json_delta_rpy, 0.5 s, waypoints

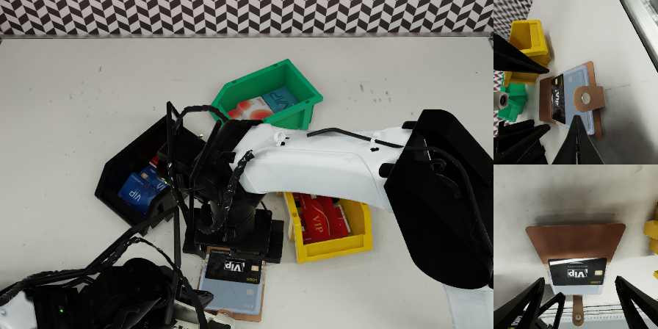R 189 16 39, -4 -1 -100, -13 -99 1, 93. L 129 62 23, 42 -65 -64, -74 16 -66, 0. Camera -122 -3 715, 58 0 -81, 0 -100 0

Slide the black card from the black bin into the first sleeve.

{"right": {"position": {"x": 1.5, "y": 1.1, "z": -13.4}, "rotation": {"roll": 0.7, "pitch": 3.2, "yaw": 0.5}, "grip": 1.00}, "left": {"position": {"x": -1.1, "y": 4.1, "z": -5.7}, "rotation": {"roll": 1.6, "pitch": 0.7, "yaw": 0.0}}}
